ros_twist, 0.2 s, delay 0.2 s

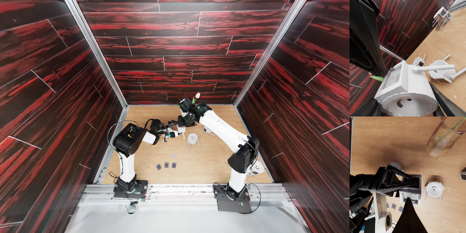R 345 2 214, 31 29 -91, 22 -95 -23, 0. L 360 7 150, 21 -98 -1, -57 -12 -81, 72. Camera -58 26 795, 63 4 -78, 5 -100 -1

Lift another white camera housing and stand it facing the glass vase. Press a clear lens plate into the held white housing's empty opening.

right_twist: {linear: {x: 0.000, y: 0.002, z: 0.000}, angular: {x: -0.01, y: 0.00, z: 0.00}}
right_gripper: {position: 0.000}
left_twist: {linear: {x: 0.000, y: 0.000, z: 0.000}, angular: {x: 0.00, y: 0.00, z: 0.00}}
left_gripper: {position: 0.031}
